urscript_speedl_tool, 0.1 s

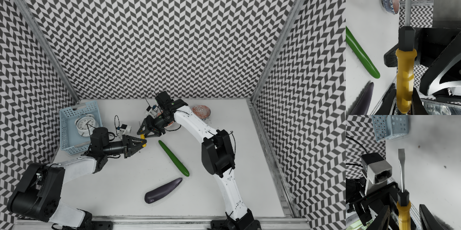R -143 718 469, -78 58 -22, 56 81 15, 44. L -135 722 422, 95 17 27, 17 -98 4, 18. Camera 895, 0 78 63, 100 1 0

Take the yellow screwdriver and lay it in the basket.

speedl(in_tool([-0.037, 0.114, -0.172, -0.51, -0.13, -0.13]), a=5) # right
rq_move(137) # right
speedl(in_tool([-0.011, -0.002, -0.036, 0.04, -0.06, 0.02]), a=5) # left
rq_move(255) # left
